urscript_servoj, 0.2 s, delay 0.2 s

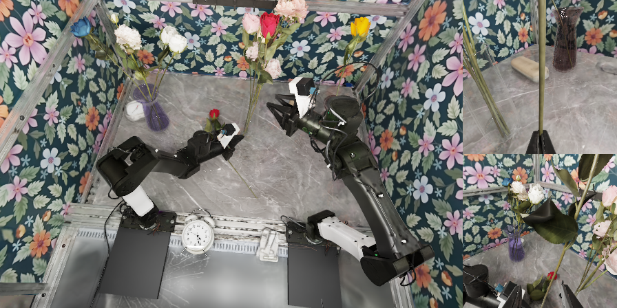R joints 27 56 67 -18 -26 -2, 258 -96 423, 61 79 -12, 79 -61 -1, 34. L joints -41 93 30 54 11 6, 303 -10 156, 59 -79 -17, -81 -58 -8, 4. Camera -183 -6 946, 46 3 -89, 8 -100 1
servoj([0.4640, 0.9726, 1.1728, -0.3168, -0.4581, -0.0331]) # right
rq_move(163) # right
servoj([-0.7102, 1.6244, 0.5231, 0.9391, 0.1983, 0.1100]) # left
rq_move(245) # left

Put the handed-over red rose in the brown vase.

servoj([-0.6985, 1.6159, 0.5546, 1.0122, 0.2391, 0.1175]) # left
rq_move(255) # left
